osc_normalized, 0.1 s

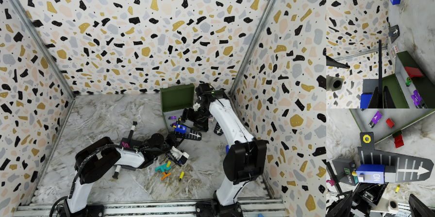R 330 -193 208, 9 35 -93, -26 -90 -36, 84. L 313 -169 135, 52 -84 -17, 6 23 -97, 5. Camera -119 -55 884, 64 -2 -77, -3 -100 0

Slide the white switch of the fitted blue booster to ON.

[0.001, 0.001, 0.002, -0.002, -0.004, 0.002, -0.82, 0.003, 0.001, -0.005, 0.005, 0.003, 0.001, 1.00]
